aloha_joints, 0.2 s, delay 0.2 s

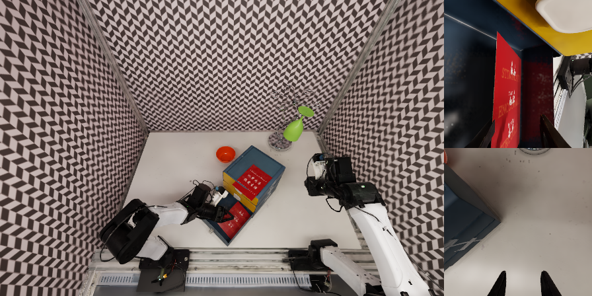R joints 5 53 60 -62 -1 0, 234 -284 232, 56 6 -83, 9 -100 -1, 30. L joints -37 82 22 11 43 -28, 161 39 61, -4 -84 -54, -41 -48 77, 40. Camera -113 55 889, 63 2 -78, 1 -100 -2
[-0.649, 1.434, 0.391, 0.193, 0.756, -0.484, 0.42, 0.090, 0.922, 1.051, -1.090, -0.009, 0.004, 0.32]

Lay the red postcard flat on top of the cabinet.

[-0.620, 1.435, 0.367, 0.282, 0.771, -0.484, 0.32, 0.090, 0.922, 1.051, -1.090, -0.009, 0.004, 0.32]
